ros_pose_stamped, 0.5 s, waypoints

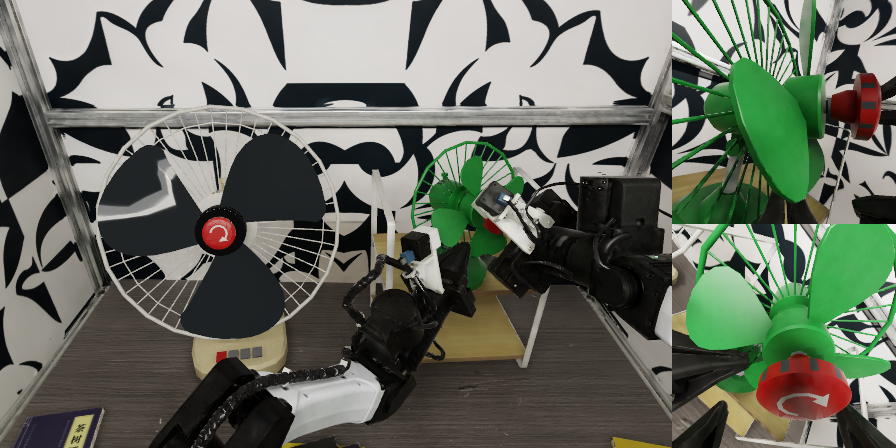R 477 -241 328, 90 24 -37, 43 -62 66, 83. L 504 -190 284, 71 -56 42, -69 -68 25, 0. Camera -52 6 671, 85 0 -52, 0 -100 0
right_pose: {position: {x: 0.4767, y: -0.2411, z: 0.3280}, orientation: {x: 0.715, y: 0.414, z: 0.544, w: 0.145}}
right_gripper: {position: 0.0832}
left_pose: {position: {x: 0.5043, y: -0.1900, z: 0.2837}, orientation: {x: 0.530, y: -0.105, z: 0.749, w: 0.383}}
left_gripper: {position: 0.0000}

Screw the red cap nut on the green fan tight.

right_pose: {position: {x: 0.4740, y: -0.2299, z: 0.3555}, orientation: {x: 0.437, y: 0.656, z: 0.494, w: 0.367}}
right_gripper: {position: 0.0833}
left_pose: {position: {x: 0.5046, y: -0.1903, z: 0.2838}, orientation: {x: 0.532, y: -0.100, z: 0.750, w: 0.380}}
